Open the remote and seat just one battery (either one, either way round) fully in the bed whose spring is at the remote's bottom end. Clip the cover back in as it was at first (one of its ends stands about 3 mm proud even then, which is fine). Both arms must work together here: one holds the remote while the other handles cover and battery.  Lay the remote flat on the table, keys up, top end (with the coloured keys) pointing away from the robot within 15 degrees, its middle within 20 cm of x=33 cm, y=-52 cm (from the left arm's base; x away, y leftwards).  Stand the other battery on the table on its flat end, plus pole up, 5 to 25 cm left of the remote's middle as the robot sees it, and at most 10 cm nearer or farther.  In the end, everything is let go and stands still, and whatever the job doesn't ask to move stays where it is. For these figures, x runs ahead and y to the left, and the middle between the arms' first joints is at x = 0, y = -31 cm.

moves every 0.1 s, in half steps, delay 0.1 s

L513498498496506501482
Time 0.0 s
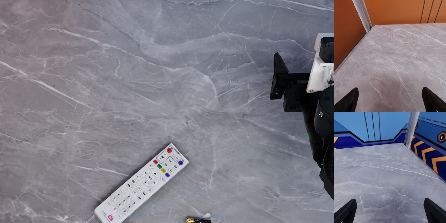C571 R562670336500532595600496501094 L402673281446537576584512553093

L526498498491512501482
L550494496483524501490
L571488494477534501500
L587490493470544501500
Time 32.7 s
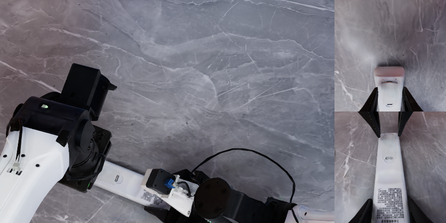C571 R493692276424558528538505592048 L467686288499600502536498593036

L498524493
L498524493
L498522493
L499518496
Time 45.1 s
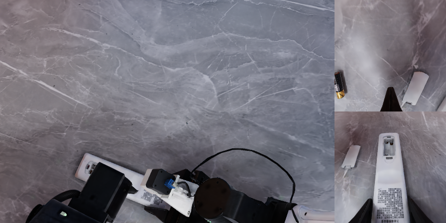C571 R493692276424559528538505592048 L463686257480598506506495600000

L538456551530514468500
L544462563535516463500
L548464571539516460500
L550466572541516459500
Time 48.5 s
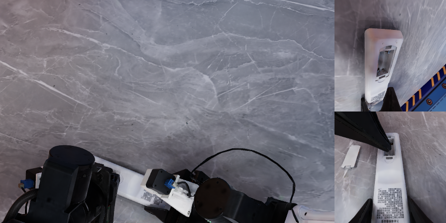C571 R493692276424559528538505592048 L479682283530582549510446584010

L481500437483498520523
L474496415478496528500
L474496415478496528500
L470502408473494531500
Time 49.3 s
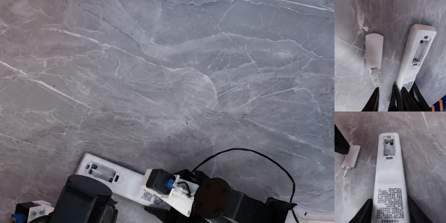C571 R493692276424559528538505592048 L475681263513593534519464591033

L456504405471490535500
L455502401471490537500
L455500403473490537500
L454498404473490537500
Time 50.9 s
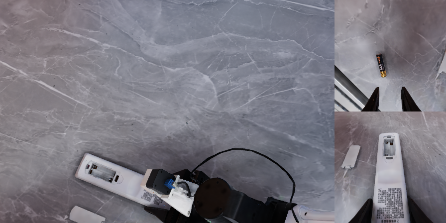C571 R493692276424559528538505592048 L468684237486599508522495597033

L478502484495498515500
L478502484495498515500
L478500484495498515500
L475500485495498515500
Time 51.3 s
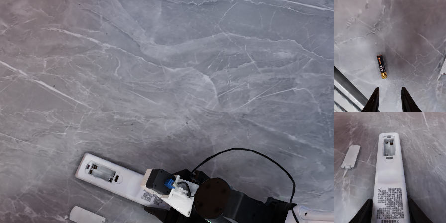C571 R493692276424559528538505592048 L467685237485598508521495598033

L478500484494498513500
L484500486494498511500
L489500488496500507500
L494500494
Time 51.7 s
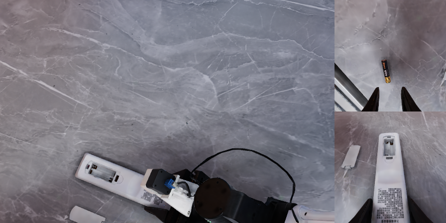C571 R493692276424559528538505592048 L465685235479598506521499598033

hold
hold
hold
hold
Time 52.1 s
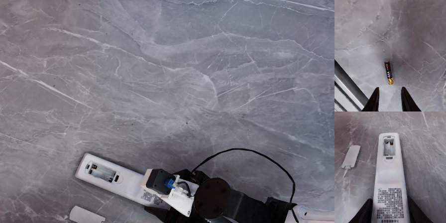C571 R493692276424559528538505592048 L464685235478597505521500598033

L500514500
L500528500501498498500
L500540500
L502544507
L506534513504498495500
L508526515506498494500
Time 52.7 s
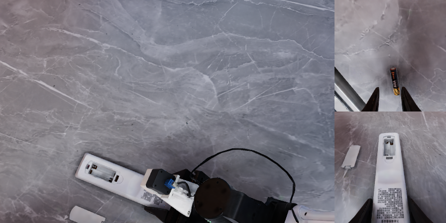C571 R493692276424559528538505592048 L463691233476597503521502598033

L509514516506498494500
L508508513506498496500
L507506511
L505504510
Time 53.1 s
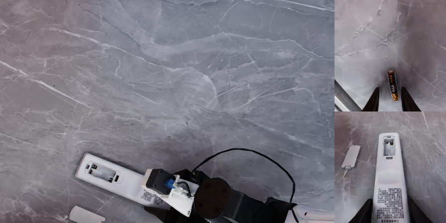C571 R493692276424559528538505592048 L463692234478597504521501598033

L506504508
L504504508
L504504508
L503502505
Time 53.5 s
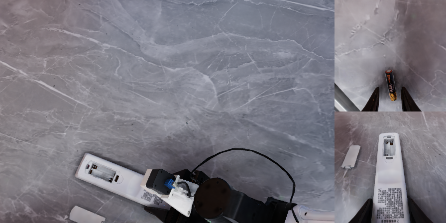C571 R493692276424559528538505592048 L464693234478597505520499598033

L499502502501500498466
L500500500500500500466
L498500499500500500486
L501494498498500499491
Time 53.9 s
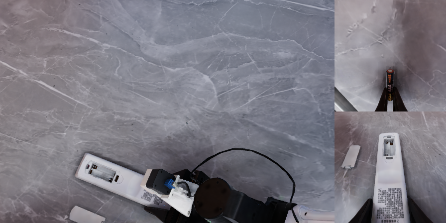C571 R493692276424559528538505592048 L464693235479598506520499598009

L501494498498500499491
L501494498500500500491
L501480498
L501468498
L504444506501500496491
L509424518504502493491
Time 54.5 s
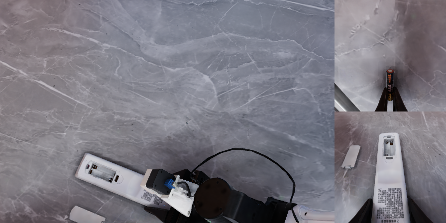C571 R493692276424559528538505592048 L464691234478597505520499598009

L519428544515502482491
L524442561519506475491
L521464549516508478491
L534468562520512473491
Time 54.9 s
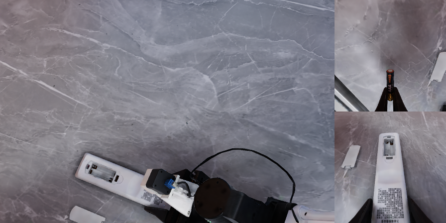C571 R493692276424559528538505592048 L464683242485598512517491598009

L547464579526512467491
L547460579528512467491
L550456589530512466491
L553454594533514465491
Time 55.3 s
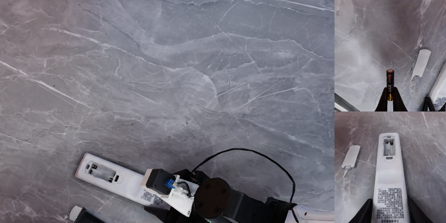C571 R493692276424559528538505592048 L467681250495598520517481597009

L552454591532512467491
L554454598535514465491
L556456603535514465491
L553458600534514467491
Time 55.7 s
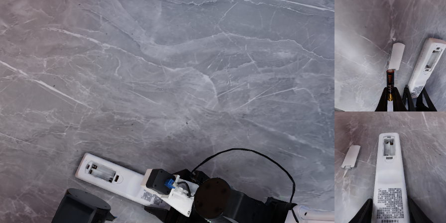C571 R493692276424559528538505592048 L471678261508595531514468594009

L557456608537514466491
L559454606539514467491
L557452606539514467491
L549452586532512473491
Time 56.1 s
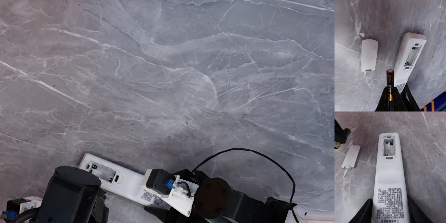C571 R493692276424559528538505592048 L475678272518590540511458590009

L544462578529512476491
L538470570528510480491
L534476562525510483491
L528480549522508486491
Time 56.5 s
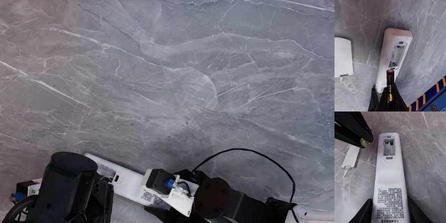C571 R493692276424559528538505592048 L477679278524586544509452588009

L523482539519508487491
L519486532516508491491
L516492527513508492491
L516496520511508493491
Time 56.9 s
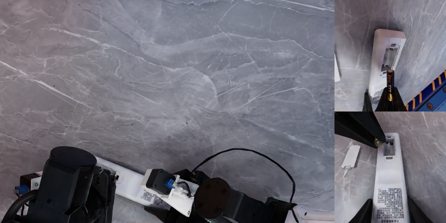C571 R493692276424559528538505592048 L477680281526585547508450586009

L515496520511508493491
L513496519511508493491
L515490520511508493491
L517486518511508493491
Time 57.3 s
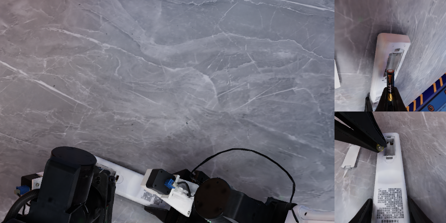C571 R493692276424559528538505592048 L477683281525585546508451587009

L519482519513508494491
L519480519513508494491
L519480519513508494491
L518482516511508493491
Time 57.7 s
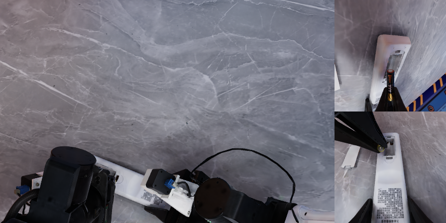C571 R493692276424559528538505592048 L477683281526585546508450587009

L516484514510508495491
L513486511508506496491
L508490507505504497491
L505494504
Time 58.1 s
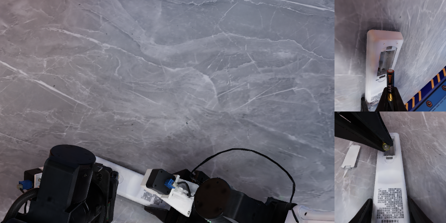C571 R493692276424559528538505592048 L478681283529582549509447584009

L504496501
L502496501
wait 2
L497506501499498497491
L496512505
L496524505499496497491
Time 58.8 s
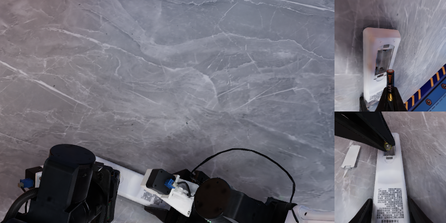C571 R493692276424559528538505592048 L479680284530581550509446584009

L494536506
L491536503
L491532503
L492518504
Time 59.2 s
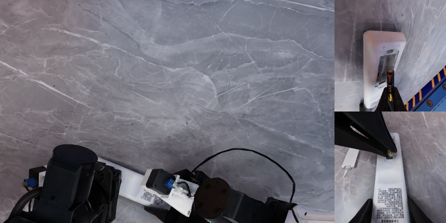C571 R493692276424559528538505592048 L479685284530582549509446584009

L492512504
L494510500
L492510499
L492512497
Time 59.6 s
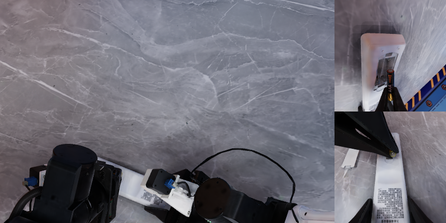C571 R493692276424559528538505592048 L479685285530581550509445583009

L492512497
L493512496
L495508496
L491504501499496504491
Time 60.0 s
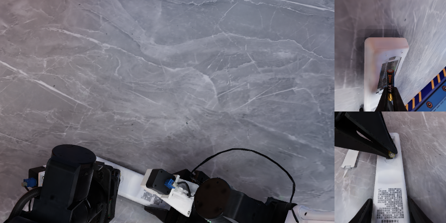C571 R493692276424559528538505592048 L478686284530582549508446584009

L487504506502496507491
L482504511504496512491
L477504513505496516491
L474506515506496519491
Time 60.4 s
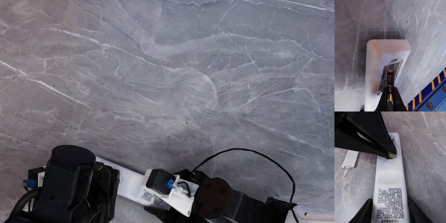C571 R493692276424559528538505592048 L478686285529582550508446584009

L477504511505498516491
L482502509504498514491
L485500506503498511491
L485500506503498511491
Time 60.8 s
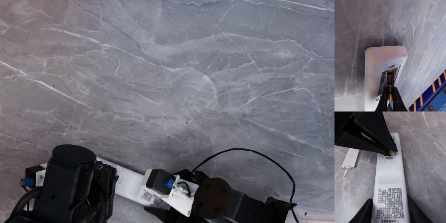C571 R493692276424559528538505592048 L477687286526582551509445583009

L485500506503498511491
L485500506503498511491
L488500504501498509491
L491500503502498507491
L495498503
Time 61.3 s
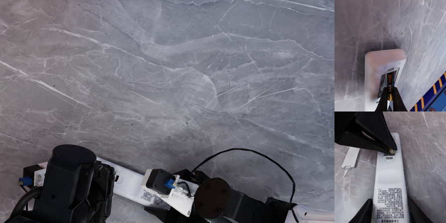C571 R493692276424559528538505592048 L475687286523582552511445583009

L497502501503500511491
L499504502506500519491
L500504500509498524491
L500506500510498527491
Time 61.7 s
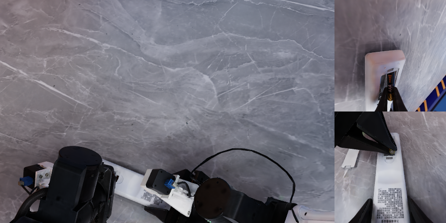C571 R493692276424559528538505592048 L475688286517583554516444581009

L497504501509498522491
L497504501509498518491
L499502502506500508491
L499502502505500504491
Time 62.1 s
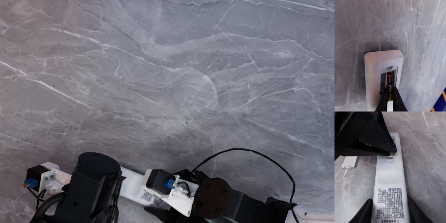C571 R493692276424559528538505592048 L475688286508582557521443579009

hold
hold
L500502500502500501514
L500502500502500501508
L500502500502500501506
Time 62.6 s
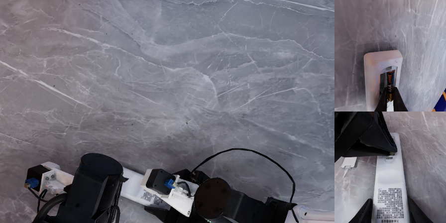C571 R493692276424559528538505592048 L475687287507580559521441578019

L501508490
L505506491
L505506491495504496500
L505506491494502498500
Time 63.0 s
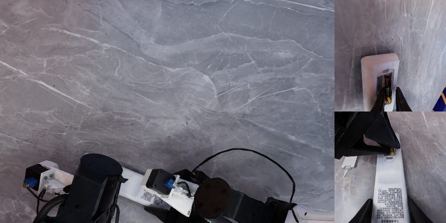C571 R493692276424559528538505592048 L474688287506580560521440577017

L505488485494502498500
L503470478
L502456475488504498500
L502442475481504500500
L508444490470508501500
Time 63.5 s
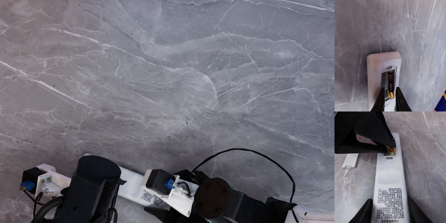C571 R493692276424559528538505592048 L474686284505583555523445581017

L513448500463512502500
L513458500454514504500
L505480491444512509500
L501492479439512511500
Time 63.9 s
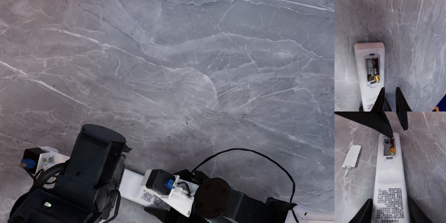C571 R493692276424559528538505592048 L477678288507589544527456585017

L498490474440512509500
L495498471451510507500
L491506470463506504500
L490512467472504503500
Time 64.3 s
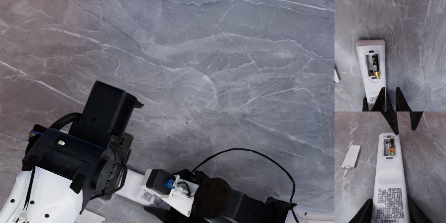C571 R493692276424559528538505592048 L478678288503597522534478591017

L495506477480502502500
L497502491488500498500
L499500497494500498500
L500504500
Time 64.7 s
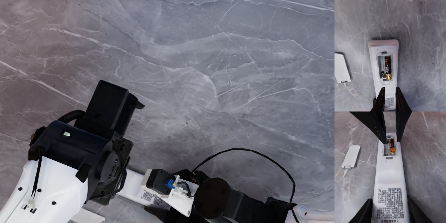C571 R493692276424559528538505592048 L477681285502599513536487592017

hold
hold
hold
hold
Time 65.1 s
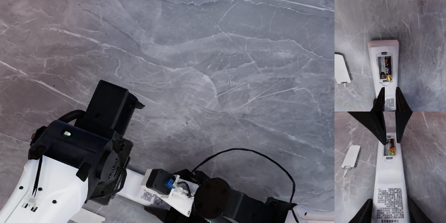C571 R493692276424559528538505592048 L477681285502599513537488592017

hold
hold
L497496501
L499496502
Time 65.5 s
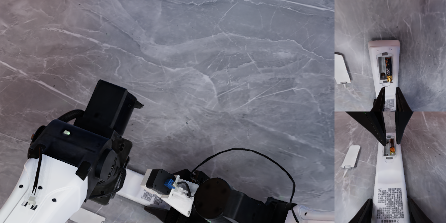C571 R493692276424559528538505592048 L477682285502599512536488593017

L499496502
L501496503
L502496501
hold
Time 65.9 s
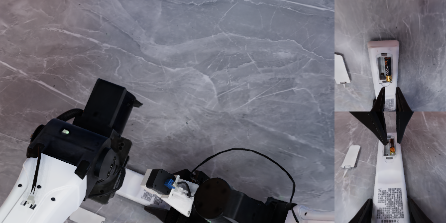C571 R493692276424559528538505592048 L477681285503599512536488593017

hold
hold
hold
L500508500500500500491
L497518501500500500491
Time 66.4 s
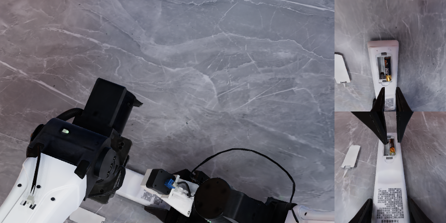C571 R493692276424559528538505592048 L477681285503599512536488593014

L498528499500500500495
L497536497
L495532496
L495532496
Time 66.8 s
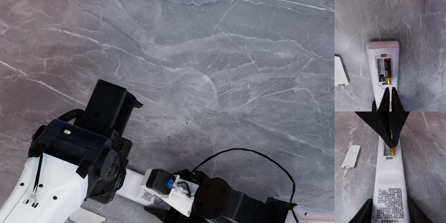C571 R493692276424559528538505592048 L477684285502599511536488593005

L496528499
L496528499
L492528497
L488524498
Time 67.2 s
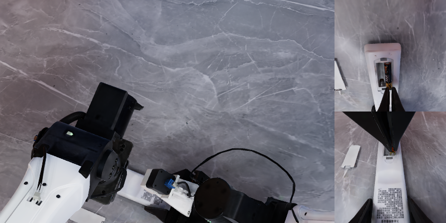C571 R493692276424559528538505592048 L477686285503599512536488593005

L484522499
L483518501
L488518498
L493516496
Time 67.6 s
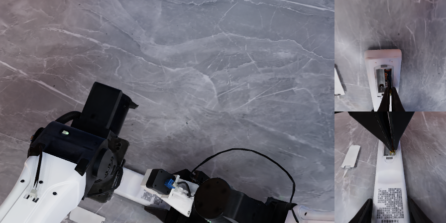C571 R493692276424559528538505592048 L475687286503599512534488593005

L496516492
L498516493
L496516492
L496516492
L498514493
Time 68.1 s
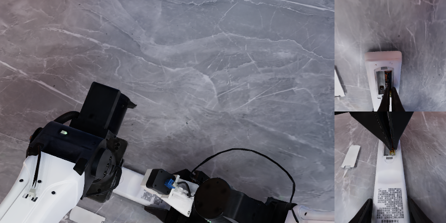C571 R493692276424559528538505592048 L475687286503599512535487593005

L498512493
L497512495
L498512493
L498512493
L498512493
L498512493
L498512493
L498512493
L497510495
L497512495
L494512494
L491512497
L488512498
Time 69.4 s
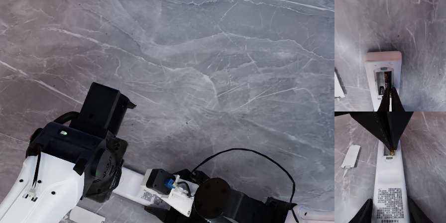C571 R493692276424559528538505592048 L475687286503599512536487593005

L485512499
L486510497
L488510498
L486512497
